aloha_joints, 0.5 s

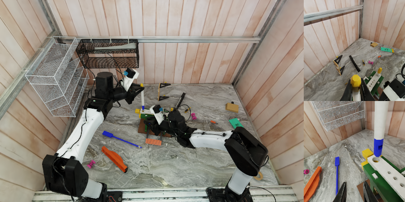R joints 45 102 54 32 -13 7, 334 83 162, 50 82 -27, 81 -56 -20, 26. L joints -12 85 79 -16 42 15, 401 109 341, 54 -80 -27, -83 -56 0, 13. Camera -123 71 887, 63 -2 -78, -2 -100 0
[-0.208, 1.475, 1.387, -0.277, 0.734, 0.259, 0.14, 0.794, 1.774, 0.935, 0.564, -0.223, 0.126, 0.28]

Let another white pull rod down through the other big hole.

[-0.197, 1.475, 1.363, -0.261, 0.737, 0.258, 0.00, 0.796, 1.774, 0.935, 0.567, -0.220, 0.129, 0.29]
